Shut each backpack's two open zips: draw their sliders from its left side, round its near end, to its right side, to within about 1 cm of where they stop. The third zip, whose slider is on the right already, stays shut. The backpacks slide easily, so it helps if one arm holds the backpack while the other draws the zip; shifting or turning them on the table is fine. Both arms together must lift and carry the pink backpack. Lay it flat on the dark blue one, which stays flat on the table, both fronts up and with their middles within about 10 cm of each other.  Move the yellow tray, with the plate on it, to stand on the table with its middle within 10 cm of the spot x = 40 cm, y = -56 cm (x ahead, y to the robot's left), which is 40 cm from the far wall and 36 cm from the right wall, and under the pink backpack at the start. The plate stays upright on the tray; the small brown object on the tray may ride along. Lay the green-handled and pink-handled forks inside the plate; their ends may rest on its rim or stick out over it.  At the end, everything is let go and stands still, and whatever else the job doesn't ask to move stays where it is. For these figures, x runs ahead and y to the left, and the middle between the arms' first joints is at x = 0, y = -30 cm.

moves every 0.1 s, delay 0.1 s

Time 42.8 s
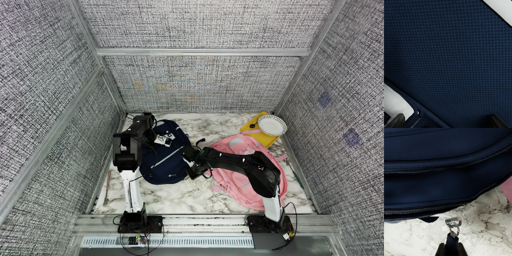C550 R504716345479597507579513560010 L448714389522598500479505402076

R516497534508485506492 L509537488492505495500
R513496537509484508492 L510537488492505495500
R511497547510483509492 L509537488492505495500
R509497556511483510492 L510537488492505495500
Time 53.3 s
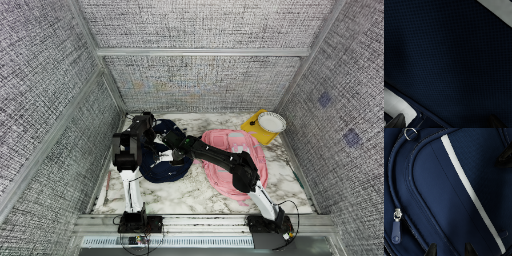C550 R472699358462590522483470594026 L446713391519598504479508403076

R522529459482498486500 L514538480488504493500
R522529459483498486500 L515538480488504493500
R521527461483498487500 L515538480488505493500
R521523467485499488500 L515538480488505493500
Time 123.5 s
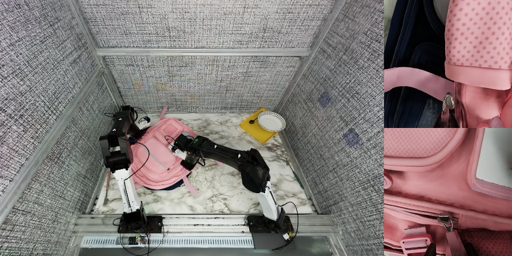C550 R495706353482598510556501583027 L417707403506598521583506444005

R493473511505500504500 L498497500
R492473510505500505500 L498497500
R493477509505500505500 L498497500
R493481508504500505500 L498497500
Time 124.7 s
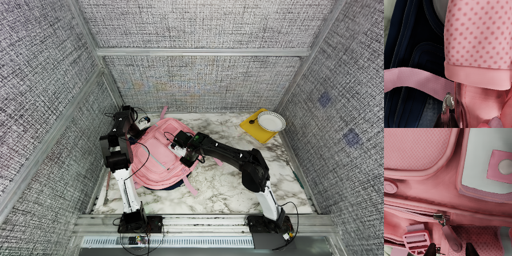C550 R493701355481597513556500583027 L417707403506598521582507443005

R498492501 L500498501
R499492500 L501498501
R499493499 L501498501
R500496499 L500498500
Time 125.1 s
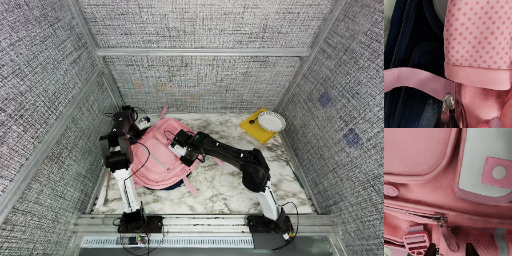C550 R493699356479597515556500583027 L417707403505598521582507443005

L500498500
R500502499 L501498501
R500502498 L501498501
R500502499 L501498501
R500502499 L501498500
R500502499 L501498501
R500502499 L501498501
R500502499 L501498500
R500502499 L501498500
R500502499 L501498500
R501502499 L501498500
R507501499498505505540 L501498500
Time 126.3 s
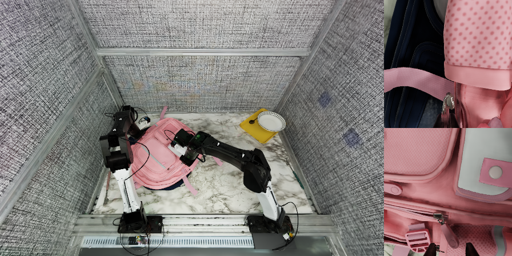C550 R493699356478596515556500583027 L417707403505598521582508443005

R514500500496509511540 L502498500
R519497500494514516540 L502498500
R516490505495516522521 L501498500
R510487507495517525512 L501499500
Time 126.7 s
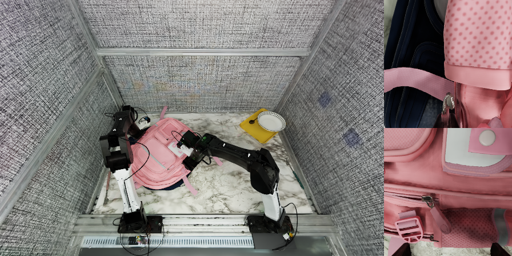C550 R501700355472595513565509576085 L417706403505598521582508443005

R507489505495516525500
R506490504495516525500
R506491504494516525500
R507490504494516525500
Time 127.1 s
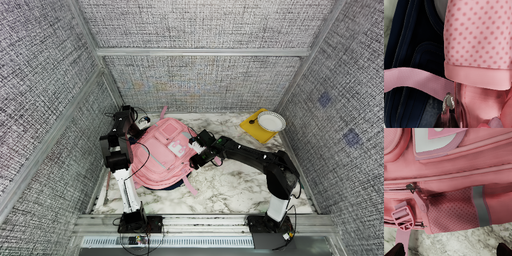C550 R508700354456589514574527562086 L417706403505598521582508443005

R507488506495516525500
R508488506495516525500
R508487506495516525500
R508487507495516525500
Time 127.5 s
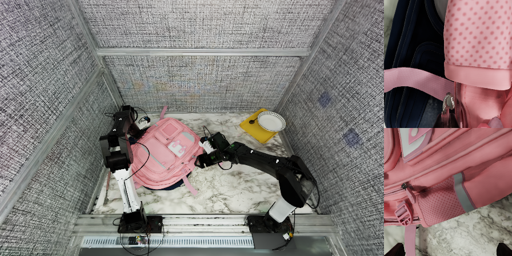C550 R514699355442579518577545545086 L417706403505598521582508443005

R509487507496515525500
R509489508496515526500
R509490510496515526500
R508493513496515525500
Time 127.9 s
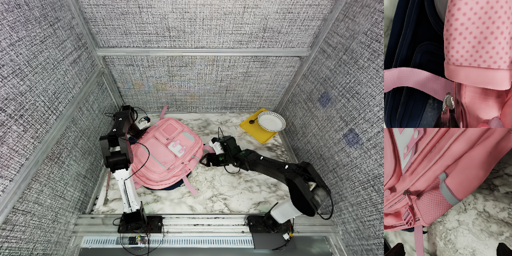C550 R520699355431568525572563528086 L417706403505598521582508443005

R506493515497515525500
R503495517498515525500
R500497518498515526500
R497498520498515526500
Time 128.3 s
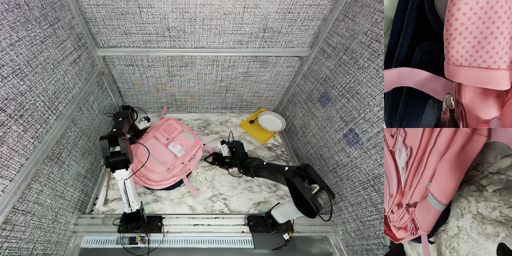C550 R524702358424555535562578511086 L417706403505598521582508443005

R495503521497516525500
R495504521497516525500
R495502522499517525500
R497500523499518525500
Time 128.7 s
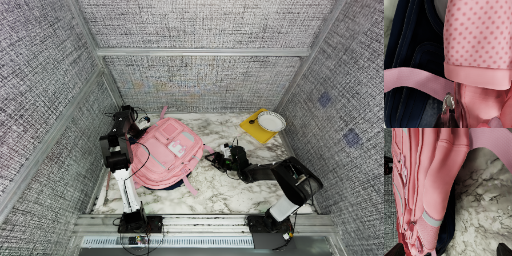C550 R523708362420543543545589496086 L417706403505598521582508443005

R498499523500519525500
R487493528502514519500
R474489530504509513500
R468485530505505509500
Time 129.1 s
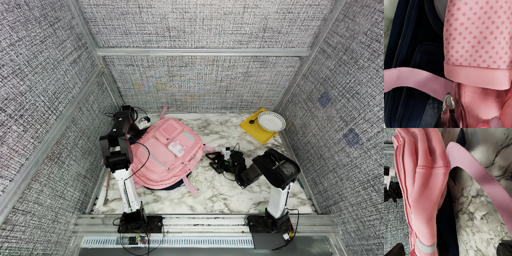C550 R520711369421532553529595486086 L417706403505598521582508443005

R470489528505504506500
R477500522502503502500
R482506518
R485508514
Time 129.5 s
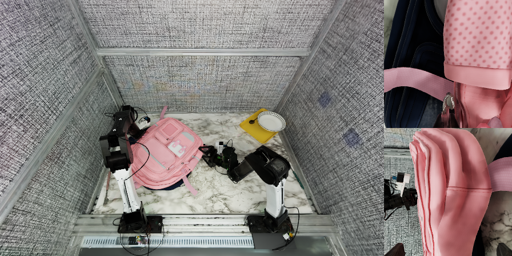C550 R511707377421525555524597491086 L417706403505598521582508443005

R488510511
R490512509
R491511508
R491511507
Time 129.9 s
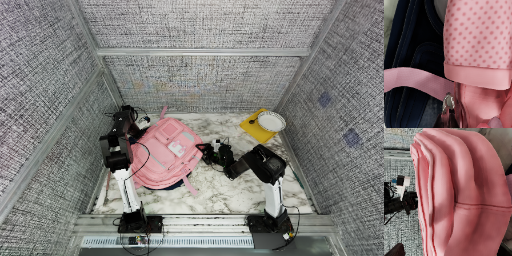C550 R507707380421525556524597491086 L417706403505598521582508443005

R493510506
R493510505
R493509506
R493509506
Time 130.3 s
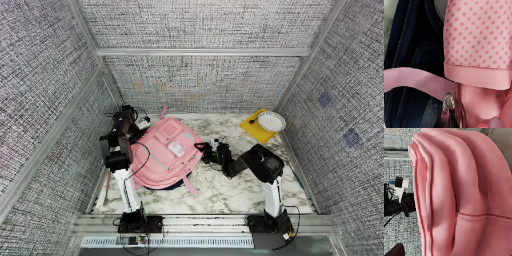C550 R506707381421525556524597490086 L417706403505598521582508443005

R494509504
R496508502
R498508501500501500460
R498508502500501500460
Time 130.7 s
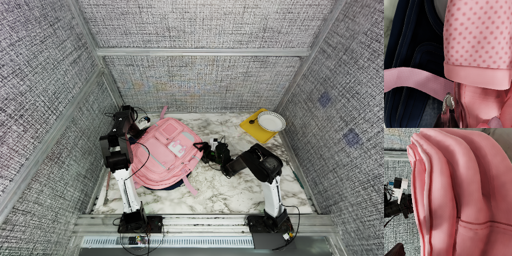C550 R505709382422527556525596489070 L417706403505598521582508444005

R497504502501501501460
R497507500500500499460 L500500502
R497509499499500498460 L501500503
R498508499499500498460 L501500503
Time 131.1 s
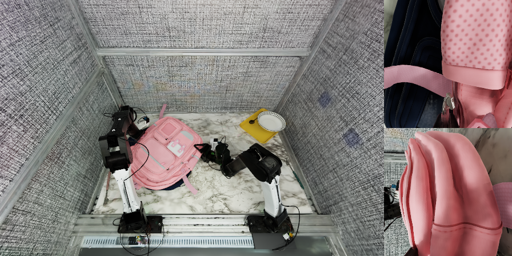C550 R505707383422524557523597490056 L416706402506598520583507445005

R498508499499500498460 L501500502
R499507498 L502500502
R499507498 L502500502
R499507498 L502500502
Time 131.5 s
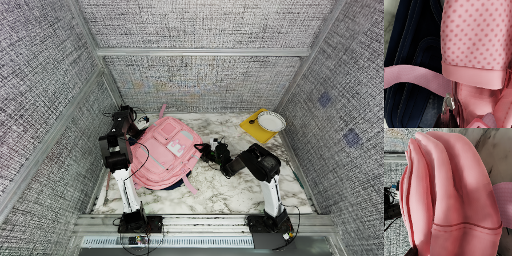C550 R505708383422524557522597490056 L416706402505598521583507445005

R500506498 L502500501
R500506498 L503500501
R500507498 L502501501
R500507498 L502501500
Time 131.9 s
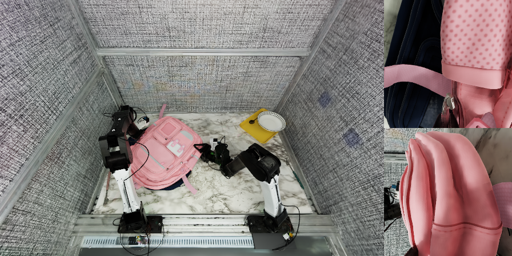C550 R504708383422524558522597490056 L416706403504598521583508445005

R500507498 L502501500
R501507498 L502501500
R501507498 L502501500
R501507498 L502501500
R501507498
R501507498
R501506498 L501496500500500500506
R501505498 L501491500
R501505498 L496488495498505498500
R501505498 L491486490495511496500
R500505498 L484489479493514494500
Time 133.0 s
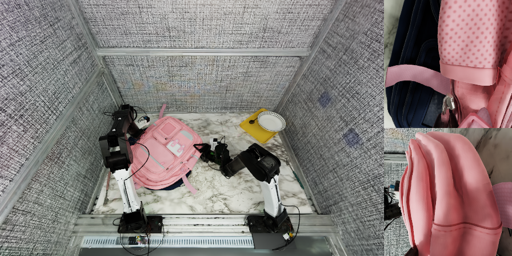C550 R504708383422523558522597491056 L416702403504598521579510440005

R501505498 L477497468491515491500
R501505498 L475508457489512490500
R504506499 L473509451488509488500
R507507501 L474509448489503489500
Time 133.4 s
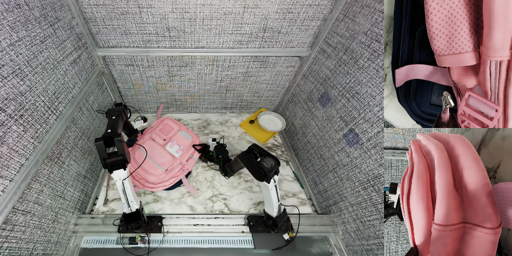C550 R502707381420523555522597493055 L411700398512598517568505427005

R508507503498502498490 L473509443488499490500
R509507504498503498490 L474507437488493492500
R509507505498504498490 L473501435489488494500
R509507505498504498490 L475499432489483496500
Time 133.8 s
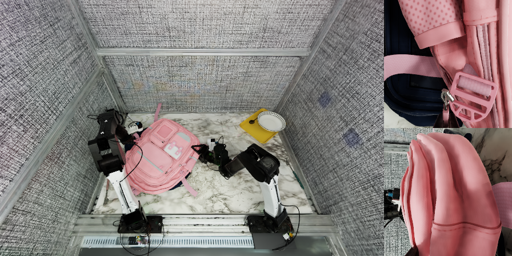C550 R501707380419523553523597493055 L407702387519597513566497425005

R509507506498505499490 L479500432489480496500
R509506505498504499490 L485503432488477495500
R509506506498504499490 L492504431487476495500
R507506506498504498490 L500506431487475494500
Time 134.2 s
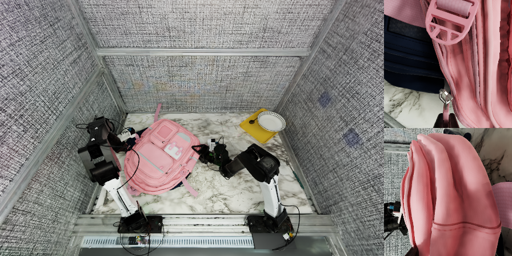C550 R502707380418523553522597493055 L401701373518597514576496436005

R506506505498504498490 L506506430486475494500
R504505504498504498490 L513506431486475493500
R503505503498503498490 L519507431486475492500
R502505503499503498490 L525508432486475492500
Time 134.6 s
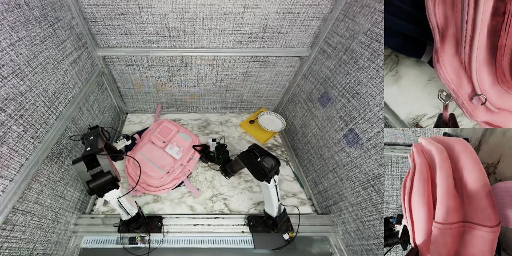C550 R503707381419523554522597492055 L401701359513598515587496451005

R502505502499503498490 L530508432486474492500
R501505501 L534508434486474493500
R500504500 L538509436486474493500
R499504498 L540510440486475492500
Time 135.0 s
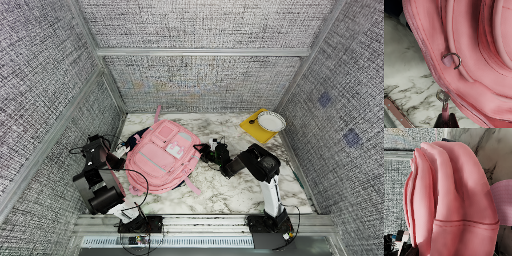C550 R504707382421523557522597491055 L406701345507598516596498471005

R498504497 L540511447487478492500
R497504497 L537511454488481492500
R497504496 L530511463488485491500
R497504496499497498490 L527510467489487491500
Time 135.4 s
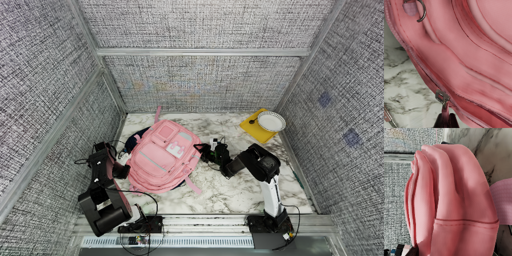C550 R504707383422523558522597491055 L413701336503599515599500485005

R497504496499497498490 L526510470490488491500
R497504496499497498490 L526510469490488491500
R497504496499497498490 L525509471491489492500
R497504496499497498490 L523509473491490492500
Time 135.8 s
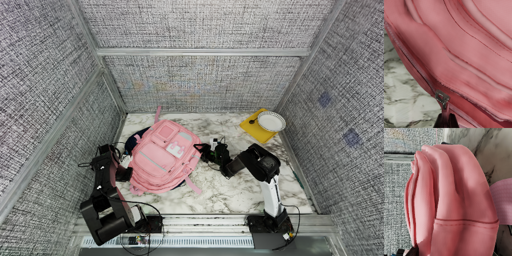C550 R504707383422523558522597491055 L417702333501599513600500492005

R497504496499498498490 L522510474491490492500
R498504496 L521510474491491492500
R498504497 L521511474491491492500
R499505497 L518510476491492492500
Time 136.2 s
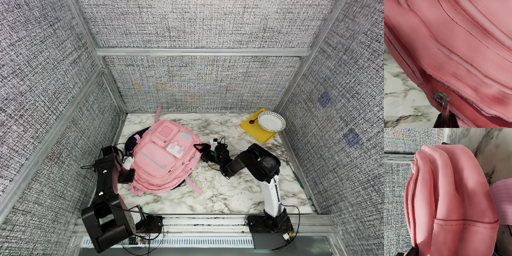C550 R504707383422523558522597491055 L420702331501599513600500497005

R499505497 L515510478491493492500
R499505497 L513510480491494492500
R499505497 L512510480491495492500
R499505497 L512510480491495492500
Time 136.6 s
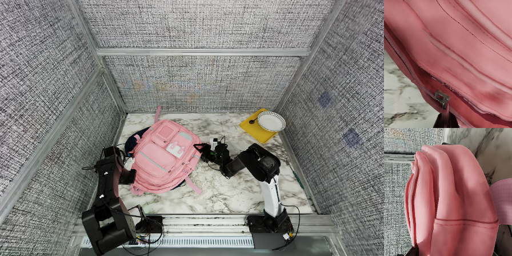C550 R504707383422523558522597492055 L420702331500599513600500498005

R499505497 L512510480491495492500
R500505497 L511509482492496492500
R500506497497499499490 L510507484492497493500
R500507496497499499490 L509505486493498494500
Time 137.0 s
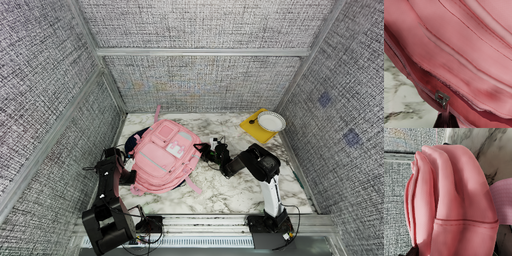C550 R504707383422522558523597494055 L422703329503599511600497500005

R500507496496499500490 L507504489495498495500
R500508496496499500490 L504502491496499497500
R500508496495499500490 L502501494497499498500
R500508496495499500490 L501501496
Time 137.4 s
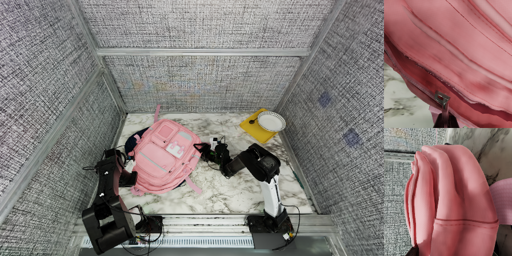C550 R504707383422522558523597495055 L424704327507599507600493501005

R500508496495499500490 L499501498
R500508496495499500490 L498500499
R500508497495499500490 L497500500
R500507497495499500490 L497500500
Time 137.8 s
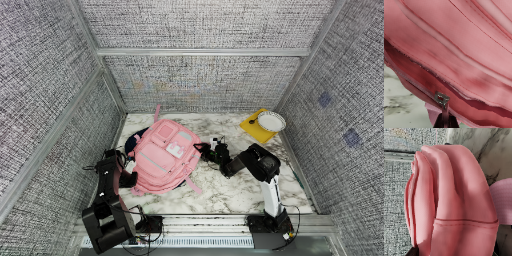C550 R504707383422522558523597495055 L424704326508599506600491502005

R500507497495499500490 L497500500
R500507497495499500490 L497500500
R500507497496499500490 L497500501
R500507498496500499490 L498500501
R501507498496500499490 L498500501
R501507499496500499490 L498500501
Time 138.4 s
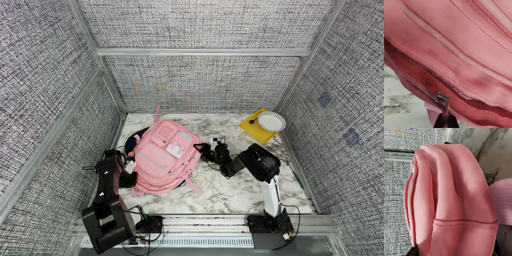C550 R504707383421522558523597494054 L424704326508599506600492502005

R501507498496500499490
R501506499497500499490
R501506499497500499490 L506500496500494500500
R501506499497500499490 L512499490499488499500
R501506500497501499490 L523500482498483499500
R501506500 L533500475497481499500
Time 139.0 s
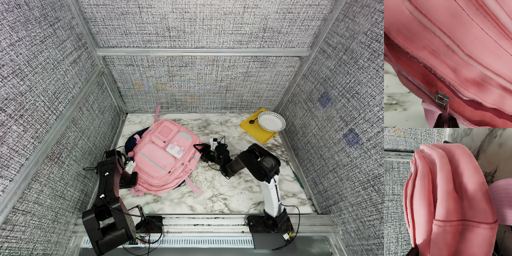C550 R504707383421522557522597493054 L426704325507599507599492510005

R501505500 L539501472497479499500
R501505499 L541502472496476499500
R501504500 L541502475497475500500
R501505500 L541503477497473501500
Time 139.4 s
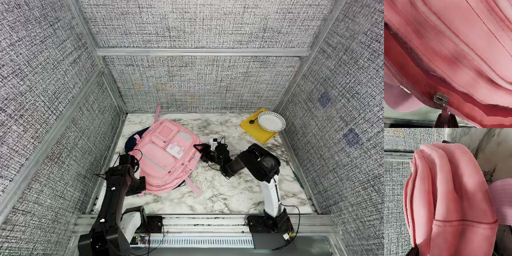C550 R504707383421523557522597492054 L438704317503600507597495524005

R500505500 L541502482498471502500
R500505500 L541502487499468503500
R501504500 L540502494500466502500
R501504500 L540502499501465501500
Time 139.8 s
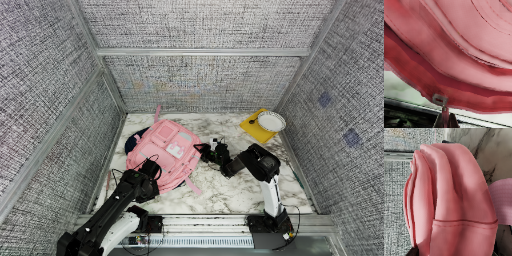C550 R504707383421523557522597492054 L453704311499600505592499539005

R501504500 L541500505501465499500
R500505500 L543500508501467497500
R501504500 L544499512501470493500
R501504500 L546498516502473490500
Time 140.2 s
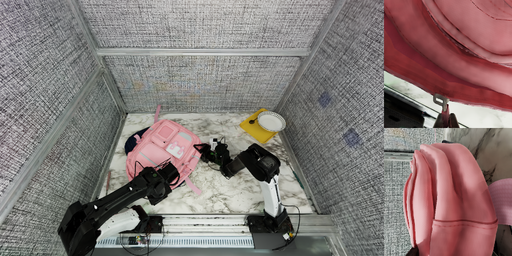C550 R504707382421523557522597492054 L464705312494600503577502563005

R501504500 L548498520502477488500
R500504500 L552497523502481487500
R501505500 L554497527503485486500
R501505500 L555496530503488487500
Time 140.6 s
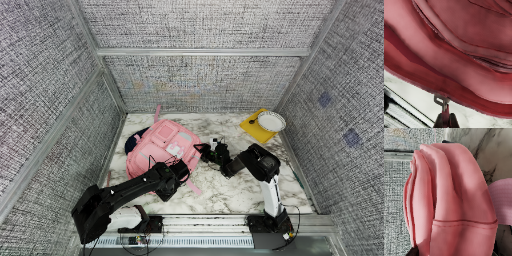C550 R504707383421522557522597492054 L474705315496600500563502578005

R501505500 L554496532504492488500
R501505500 L554495536505495489500
R501505500 L551495538507497490500
R501505500 L549495541509499490500
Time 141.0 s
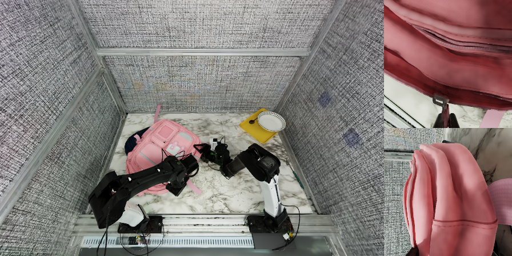C550 R504707383421522557522597492054 L485705322499600498557502582005

R501505500 L547494544511500491500
R501505499 L547493546512500491500
R501505499 L540492538511500491500
R501505499 L538492538513500490500
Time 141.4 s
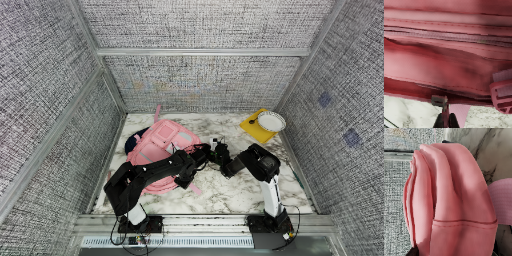C550 R504707383421522557522597492054 L493706330498600502556500583005

R501505500 L536491537513501490500
R501505499 L536491538513501491500
R501505500 L532490533512501491500
R501504500 L530490532512501491500
